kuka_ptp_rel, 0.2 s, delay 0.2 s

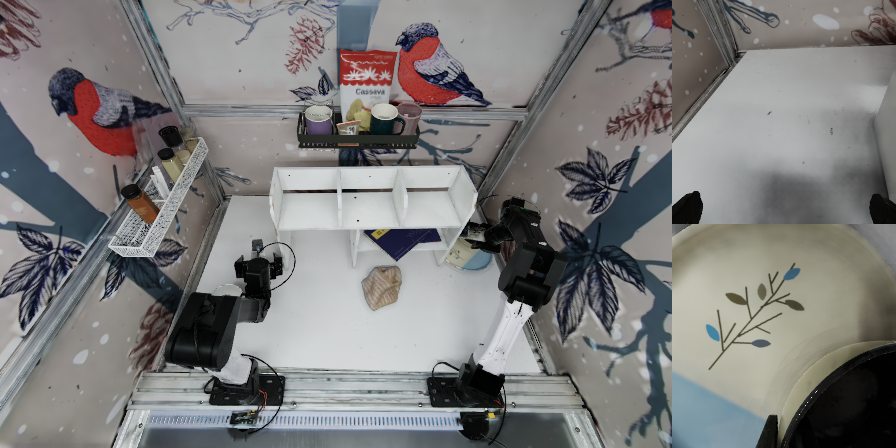R joints -23 131 112 -60 -15 -102, 466 -458 51, 27 17 -95, 95 -17 24, 9. L joints -5 89 22 45 -20 1, 385 329 87, 90 27 -35, 23 -96 -15, 99. Camera -115 60 889, 63 0 -78, 1 -100 0

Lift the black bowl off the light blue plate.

R: PTP_REL {A1 -3.89, A2 -10.20, A3 -11.73, A4 0.96, A5 -0.79, A6 -3.56}
R: GRIP(4.1)
